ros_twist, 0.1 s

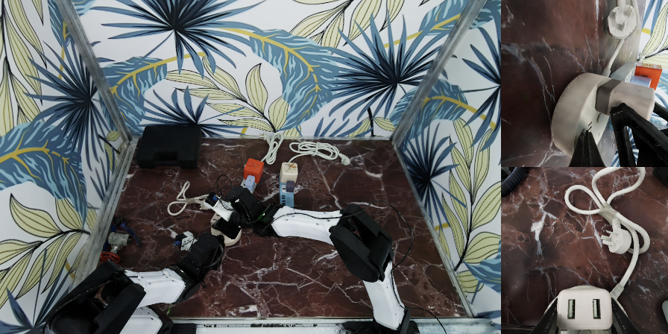R 320 156 62, 32 65 -69, 89 -45 -1, 41. L 269 151 39, 78 -28 -56, 53 -19 83, 0. Camera -112 78 890, 62 -3 -78, -1 -100 2

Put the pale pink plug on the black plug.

right_twist: {linear: {x: 0.027, y: 0.043, z: 0.234}, angular: {x: 0.46, y: -0.30, z: 0.05}}
right_gripper: {position: 0.000}
left_twist: {linear: {x: -0.001, y: 0.004, z: -0.003}, angular: {x: 0.05, y: 0.07, z: 0.00}}
left_gripper: {position: 0.000}
